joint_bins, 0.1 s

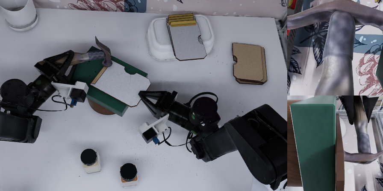R joints 27 114 34 79 -32 -92, 349 -21 125, 49 87 -2, 1 2 100, 5. L joints -3 109 34 83 32 80, 433 183 177, 80 -59 10, 2 -14 -99, 31. Camera -12 4 833, 45 -3 -89, 1 -100 4

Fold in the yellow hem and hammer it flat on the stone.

128 128 128 128 128 128 0 131 119 120 131 131 120 2
